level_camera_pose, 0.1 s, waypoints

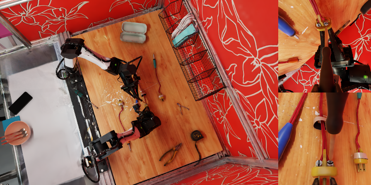R 57 1347 253, 9 60 79, 78 -54 32, 14. L -14 1268 318, 45 48 -75, 78 -62 7, 18. Camera 1400, 1 97 26, 100 -1 0
R514837313509560579578446532014 L497817330545548425578438507018

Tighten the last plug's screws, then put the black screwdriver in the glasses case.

R514837313509560579579447531007 L497818329545547424578437507006
